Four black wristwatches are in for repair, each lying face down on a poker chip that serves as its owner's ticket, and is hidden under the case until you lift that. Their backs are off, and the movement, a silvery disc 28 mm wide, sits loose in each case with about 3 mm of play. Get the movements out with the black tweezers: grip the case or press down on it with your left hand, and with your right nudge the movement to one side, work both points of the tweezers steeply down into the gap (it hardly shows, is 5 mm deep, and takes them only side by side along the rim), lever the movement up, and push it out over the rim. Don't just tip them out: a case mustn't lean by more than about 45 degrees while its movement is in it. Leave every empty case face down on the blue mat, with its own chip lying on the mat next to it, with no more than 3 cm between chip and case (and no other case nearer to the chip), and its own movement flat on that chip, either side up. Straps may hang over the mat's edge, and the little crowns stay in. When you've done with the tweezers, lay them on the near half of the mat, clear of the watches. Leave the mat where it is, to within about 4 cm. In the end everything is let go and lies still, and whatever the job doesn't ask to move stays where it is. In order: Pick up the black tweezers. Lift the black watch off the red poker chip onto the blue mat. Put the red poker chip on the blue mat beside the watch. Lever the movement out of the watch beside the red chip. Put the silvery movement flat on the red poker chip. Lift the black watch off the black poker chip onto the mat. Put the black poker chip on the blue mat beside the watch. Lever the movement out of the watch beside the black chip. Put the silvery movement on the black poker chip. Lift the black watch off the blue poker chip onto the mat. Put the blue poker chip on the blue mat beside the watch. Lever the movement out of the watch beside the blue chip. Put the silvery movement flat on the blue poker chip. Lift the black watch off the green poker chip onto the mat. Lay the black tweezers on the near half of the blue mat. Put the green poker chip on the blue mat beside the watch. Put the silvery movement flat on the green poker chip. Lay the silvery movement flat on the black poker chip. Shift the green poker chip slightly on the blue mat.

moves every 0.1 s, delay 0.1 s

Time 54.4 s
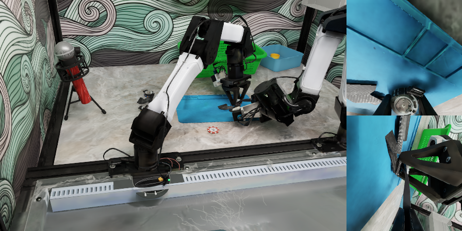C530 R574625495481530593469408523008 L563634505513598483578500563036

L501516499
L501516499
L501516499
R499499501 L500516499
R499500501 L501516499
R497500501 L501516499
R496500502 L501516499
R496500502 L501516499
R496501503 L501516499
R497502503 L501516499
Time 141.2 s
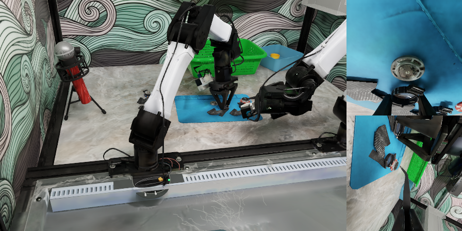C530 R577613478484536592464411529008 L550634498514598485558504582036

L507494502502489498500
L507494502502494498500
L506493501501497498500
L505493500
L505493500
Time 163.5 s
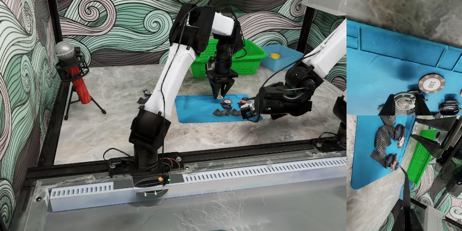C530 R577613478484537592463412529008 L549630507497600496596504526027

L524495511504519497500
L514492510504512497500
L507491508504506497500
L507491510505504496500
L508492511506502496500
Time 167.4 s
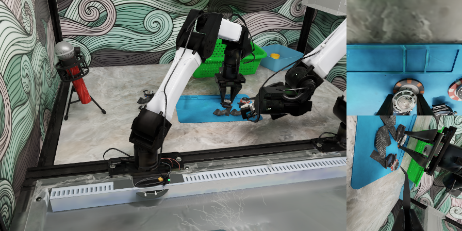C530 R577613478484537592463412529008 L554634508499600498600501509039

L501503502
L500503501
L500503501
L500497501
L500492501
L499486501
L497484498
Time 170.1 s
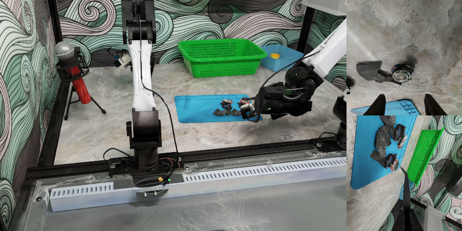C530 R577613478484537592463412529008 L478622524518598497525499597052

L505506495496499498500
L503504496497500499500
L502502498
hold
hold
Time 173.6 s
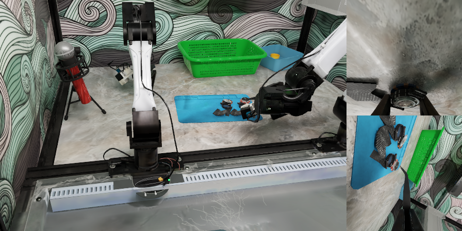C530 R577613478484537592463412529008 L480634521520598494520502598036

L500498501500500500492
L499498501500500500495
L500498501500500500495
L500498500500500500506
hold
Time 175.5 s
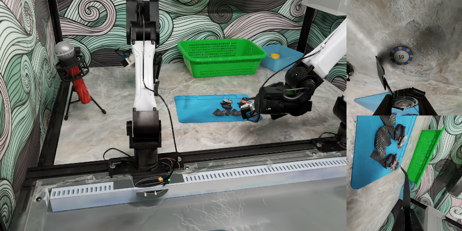C530 R577613478484537592463412529008 L491618519519598490535502593036

L571484463501524500500
L568490466502522500500
L566492472503521500500
R492500503499500499493 L560503478505522499500
R483501505498500497493 L554514481505522499500
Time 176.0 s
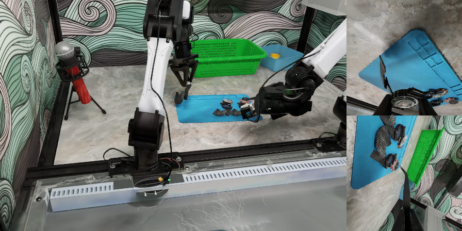C530 R576613478484537592463412529008 L521617505514597481564506577036

R466502509497500495493 L531528489505518498500
R452503512495500494493 L514535499506515498500
R441504515493499493493 L502532506506509498500
R436505516492498492493 L499526509506505498500
R443505514492497492493 L499520509505503499500
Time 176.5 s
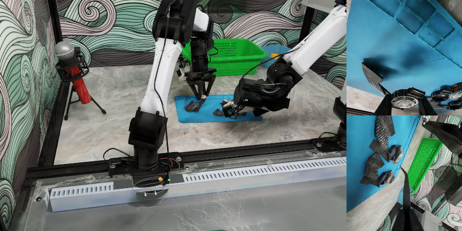C530 R559614483489542590458416534008 L530627500513597480576503565036

R451506512493497492493 L498518507503502500500
R472506506495497494493 L497513505502502500500
R487506503496498495493 L497510504
R499506500497498496493 L496507502
R500505501498499497493 L496506502
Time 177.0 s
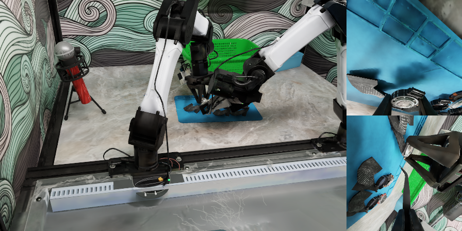C530 R547615485489547588453420537008 L530630501513597481577501564036

R500504501498499497493 L496506501
R500503501 L496506501
R500503501 L496505501
R499502501 L497503501
L498502501
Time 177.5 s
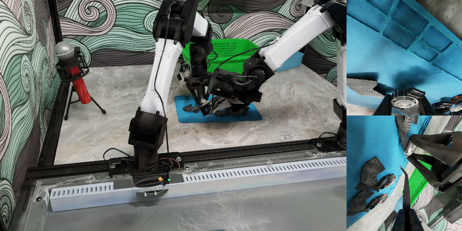C530 R547616486490549587451422538008 L530631501513597482578501563036

hold
hold
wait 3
L500502500
L500506500
L501509500
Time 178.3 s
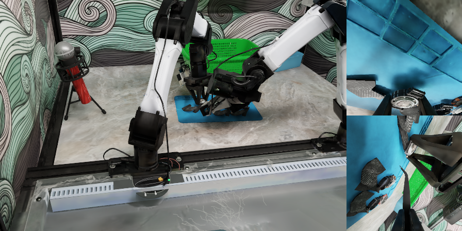C530 R547616486490549587451422538008 L529632501513598482578501563036

L501511500
L501509500
L501507501
L501505501
L501505501
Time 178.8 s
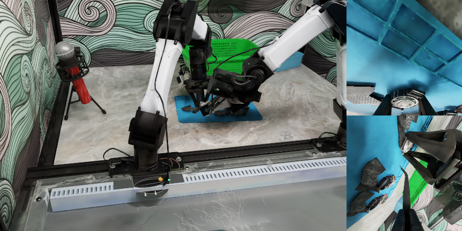C530 R547616486490549587451422538008 L529634501512597481578502563036

L501505501
L501506501
L501506501
L501506501
L501505501
L501505501
L501505501
L501506501
L501506501
L501506501
L501506501
L501506501
L501505501
L501505501
R496500504 L501505501
R491501508 L501506501
R486501512 L501506501
R483501512 L501506501
R484502509 L501506501
R486502506 L501506501
R488503505 L501506501
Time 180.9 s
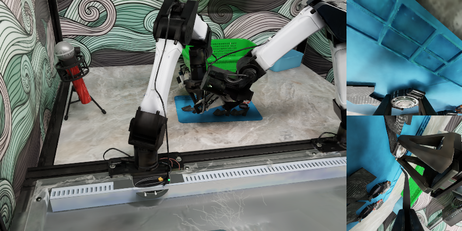C530 R543617490491548587451422538008 L529634501512597481578502563036

R489504505 L501506501
R491505503 L501506501
R493506501 L501506501
R495506498 L501506501
R497505497 L501506501
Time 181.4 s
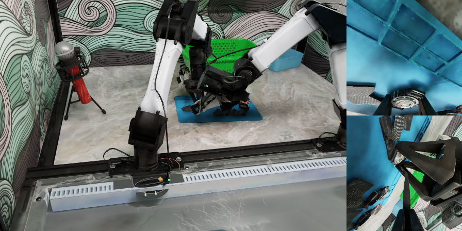C530 R541618492491548587451422538008 L529634501512597481578502563036

R498504497 L501506501
R498504497 L501506501
R499504497 L501506501
R499504497 L501506501
R499504497 L501506501
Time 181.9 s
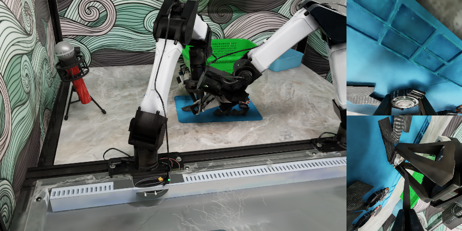C530 R540618492491548587451421538008 L529634501512597481578502563036

R500504498 L501506501
R501504499 L501506501
R502503499 L501506501
L501506501
L501506501
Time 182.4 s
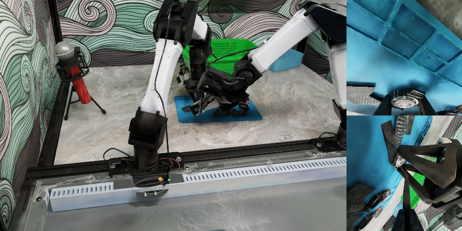C530 R540619492490549587451422538008 L529634501512597481578502563036

L501506501
L501506501
R501501499 L501506501
R501501499 L501506501
R501502498 L501506501
R501502497 L501506501
R501502496 L501506501
R501503496 L501506501
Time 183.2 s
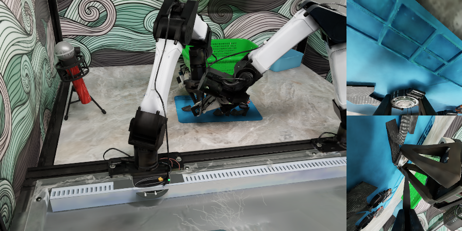C530 R541620492490549587450422538008 L529634501513597481578502563036

R501502496 L501506501
R501502497 L501506501
R501501497 L501506501
R501501497 L501506501
R501501497 L501506501
R501501497 L501506501
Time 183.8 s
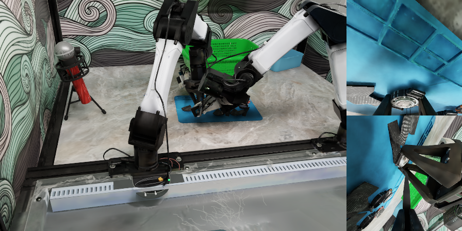C530 R541620491490549587451422538008 L529634501513597481578502563036

R501501498 L501506501
R502501500 L501506501
R502501501 L501506501
R502501501 L501506501
L501506501
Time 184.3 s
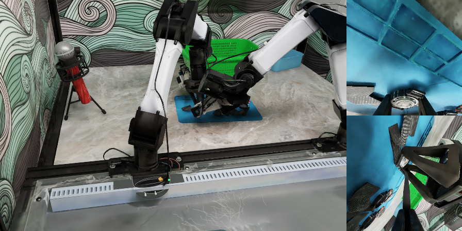C530 R541620490489549587452421538008 L529634501513597481578502563036

L501506501
L501506501
L501506501
L501506501
L501506501
R501502500 L501506501
R501502500 L501506501
R500502500 L501506501
R500503500 L501506501
R500503500 L501506501
R499503500 L501506501
R498504500 L501506501
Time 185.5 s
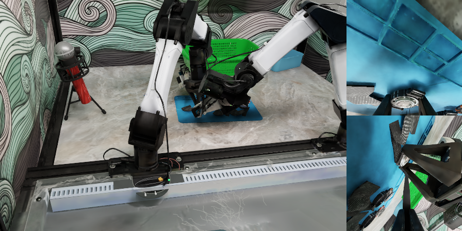C530 R541620491490548587451421538008 L529634501513597481578502563036

R498504500 L501506501
R497504500 L501506501
R497504500 L501506501
R496504500 L501506501
R496504499 L501506501
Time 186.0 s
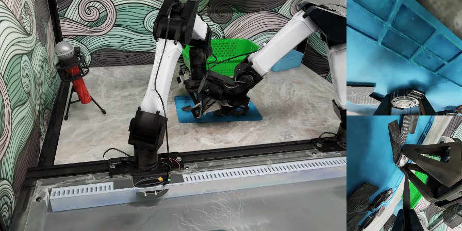C530 R541620491490547588452421537008 L529634501513597481578502563036

R496504499 L501506501
R497504499 L501506501
R497504499 L501506501
R497504499 L501505501
R497503499 L501506501
L501506501
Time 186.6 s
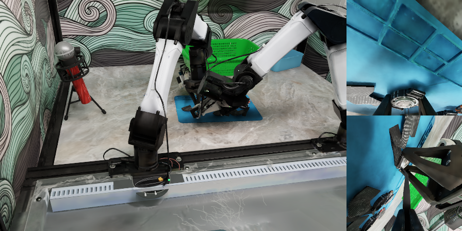C530 R540622491490548587452421538008 L529634501513597481578502563036

L501506501
L501506501
L501506501
L501506501
L501506501
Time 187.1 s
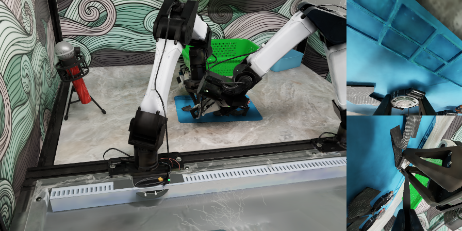C530 R540621491490548587452421538008 L529634501513597481578502563036

R501501499503500504493 L501506501
R503503498506500508493 L501506501
R505506497509501511493 L501506501
R506507497510501513493 L501506501
R504506498509501512493 L501506501
R504506498509500511493 L501506501
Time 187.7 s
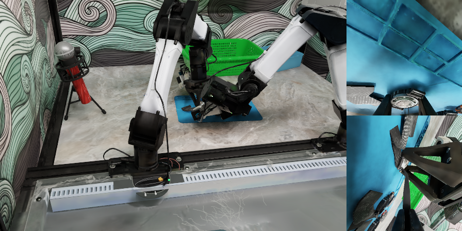C530 R541623490485540591461413531008 L529634501513597481578502563036

R503506498509500510493 L501505501
R503507498509500510493 L501505501
R502504499507500507493 L501505501
R501501500504501505493 L501506501
R500500502502501503493 L501506501
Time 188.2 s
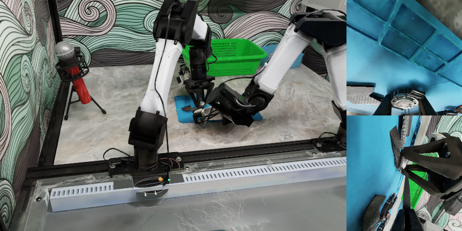C530 R542625490482530594468408523008 L529634501513597481578502563036

R499499503501501503493 L501506501
R497499503501501503493 L501505501
R496498503 L501505501
R495498503501500503493 L501505501
R495497504501500503493 L501505501
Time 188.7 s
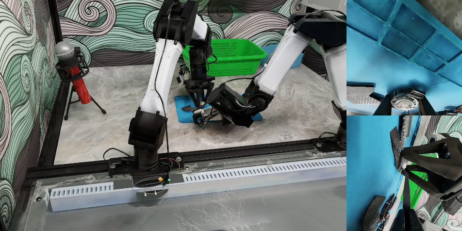C530 R542625490482530594467408523008 L529634501513597481578502563036

R495497504501500504493 L501505501
R496498503500501504493 L501505501
R496498503500501504493 L501505501
R497498503500501504493 L501505501
R497498503500501504493 L501505501
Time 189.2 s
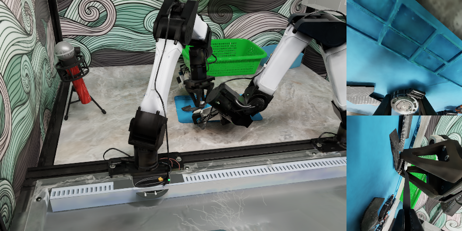C530 R541625490482530594467408522008 L529634501513597481578502563036

R498498502500501504493 L501505501
R498498502501501503493 L501505501
R499498501501501503493 L501505501
R499498501 L501505501
R500498501 L501505501
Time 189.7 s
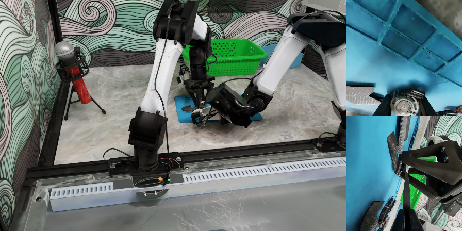C530 R541625490481529594469408523008 L529634501513597481578502563036

R500498501 L501505501
R500498500 L501505501
R501498500 L501504501
R501498500 L501504501
R501498500 L501504501
R500498501 L501504501
R500498502 L501504501
R499498502 L501504501
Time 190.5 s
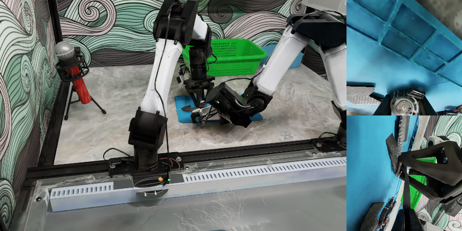C530 R540625490481529594470407523008 L529634501513597481578502563036

R498498503 L501504501
R498498503 L501504501
R498498504 L501504501
R498498503 L501504501
R498498503 L501504501
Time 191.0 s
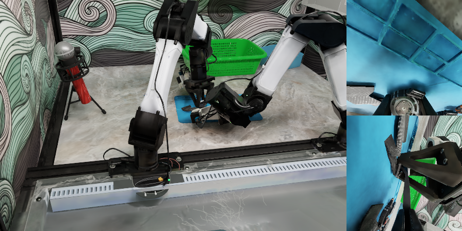C530 R540625491481529594470407523008 L529634501513597481578502563036

R499498502 L501504501
R499498502 L501504501
R499498502 L501505501
R499498501 L501504501
R499498501 L501504501
R500498501 L501504500
R500498500 L501504500
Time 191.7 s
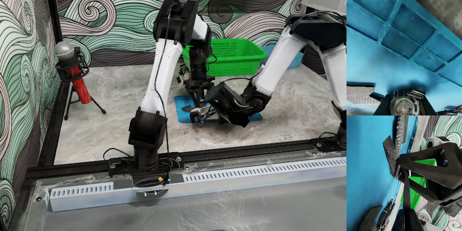C530 R539625492481529594470407523008 L529634501513597481578502563036

R500498500 L501504500
R500498500 L501503500
L501503500
L501503500
L501503501
L501503501
L501503501
L501503501
L501503501
L501503501
L501503501
L501503501
L501503501
L501503501
L501503501
L501504501
R500498501 L501504501
R499498501 L501503501
R498498502 L501504501
R497497502 L501503501
R498498503 L501503501
R499498502 L501503501
R499499502 L501504501
R499498502 L501504501
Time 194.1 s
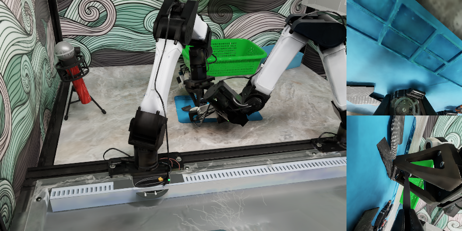C530 R539624492481529594470407522008 L529634501513597481578502563036

R498498502 L501504501
R498497502 L501504501
R498497502 L501503501
R498496502 L501504500
R497495503 L501504501
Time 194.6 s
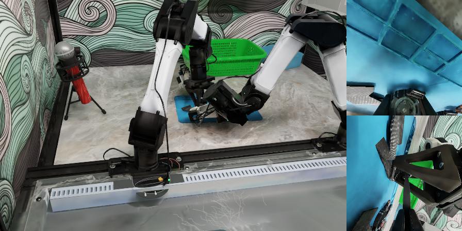C530 R538624492481529594469408522008 L529634501513597481578502563036

R496493503 L501504501
R496492503 L501503501
R495491504 L501503501
R495491503499500503493 L501503501
R496491503499500504493 L501503501
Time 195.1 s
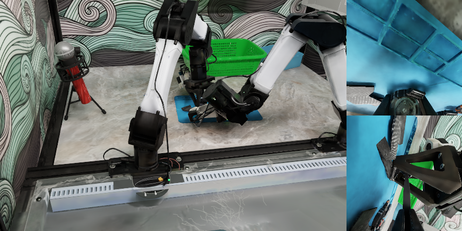C530 R538624493482529594466409522008 L529634501513597481578502563036

R496491503499500505493 L501503501
R496491503499500505493 L501504501
R496492503499500505493 L501504501
R496492503500500505493 L501504501
R496492503500500505493 L501504501
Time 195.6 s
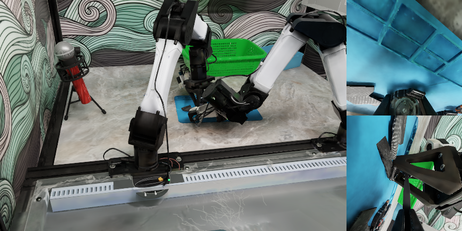C530 R538624493482530594465409523008 L529634501513597481578502563036

R496492502500500505493 L501503501
R496492502500501506493 L501503501
R497496500500500504493 L501503501
R499504497 L501504501
R502509496499499497493 L501504501
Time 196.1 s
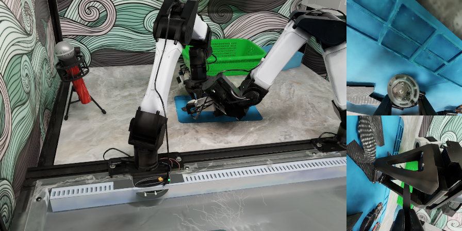C530 R536619494481528594473406522008 L529634501513597481578502563036

R504510497499499496493 L501503500
R504510497499500496493 L501503500
R511506494499500496493 L501503500
R517501490500500496493 L501503500
R529496480500499496493 L501503500
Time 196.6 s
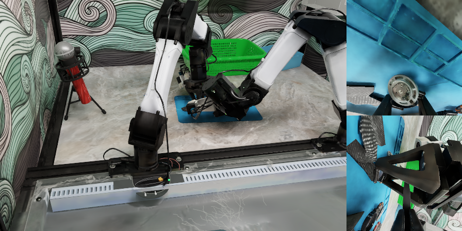C530 R538621493481529594471407523008 L529634501513597481578502563036

R538488472500500497493 L501503500
R546481466498501497493 L501499499
R551480464497502495493 L502496499
R552485469497503492493 L503492498
R552491475497504489493 L505488498
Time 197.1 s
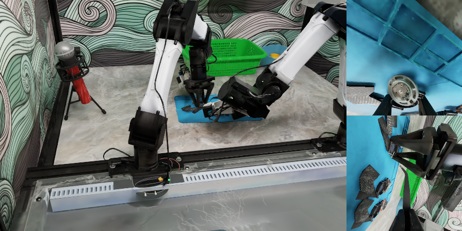C530 R550614479477534591470408527008 L529634501513597481578502563036

R541497488499505489493 L506486497
R528498497501504492493 L507483496
R515496501502503495493 L512483492
R507494501502502498493 L516483488
R504494501 L518483487501496500500
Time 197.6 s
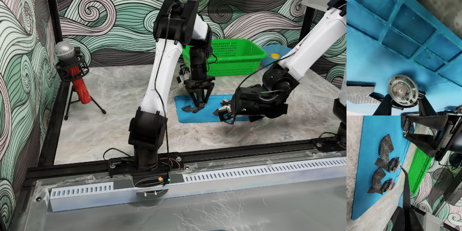C530 R560615476483538591464412530008 L530634501511598482578503563036

R502493501 L517483487501492499500
R501494501 L513483491501482498500
R501495501 L511483494502474498500
R500496500 L510483497502471497500
R499497500 L510483498502470497500
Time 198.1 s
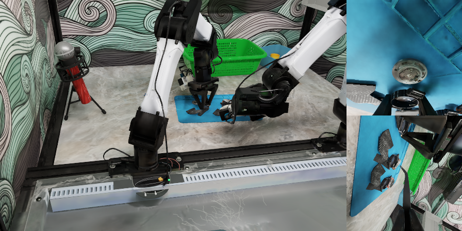C530 R561614476485537592463412529008 L532634497512598484564505576036

R499498500 L510483500502479497500
L510483501502487497500
L510483502503493497500
L509483501503496496500
L509483501503498496500
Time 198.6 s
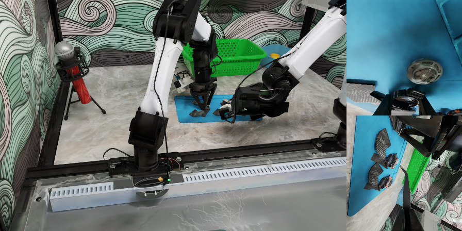C530 R561613476485536592464411529008 L533634497514598486550506586036

L509483501503499496500
L508484501503499497500
L505488501
L502493501
L500498501
